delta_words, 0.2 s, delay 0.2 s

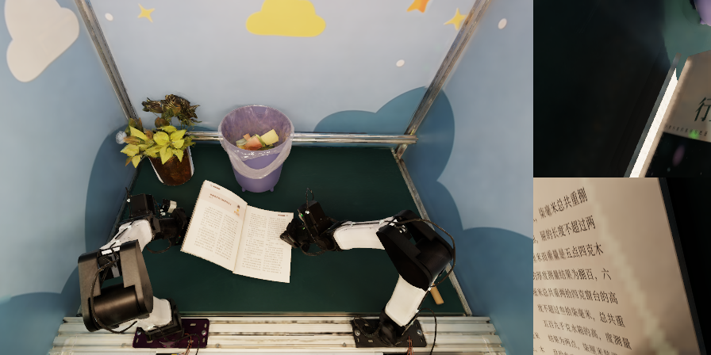R 90 858 445, -59 74 31, 67 67 -33, 0. L -199 783 446, 67 57 47, 44 -82 37, 0. Camera 872, 3 77 64, 100 -4 0

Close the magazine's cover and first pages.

R right 16 up 15 near 7 tipnear 2 tipright 1 L right 43 up 59 tipaway 1 ccw 2 tipleft 1
